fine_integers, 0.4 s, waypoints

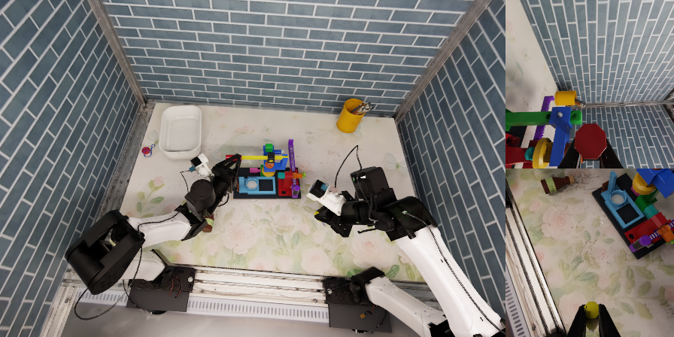R 166 -150 223, 22 54 -82, 90 -43 -4, 12. L 330 100 215, 91 -41 1, -2 -3 100, 18. Camera -107 35 911, 51 2 -86, 7 -100 2
16619,-14996,22261,-22889,-14237,-6935,1215,33046,9972,21511,13905,8668,9178,1751

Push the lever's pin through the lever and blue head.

19190,-11545,25885,-19865,-16906,-11792,0,33036,9980,21485,13905,8678,9167,304
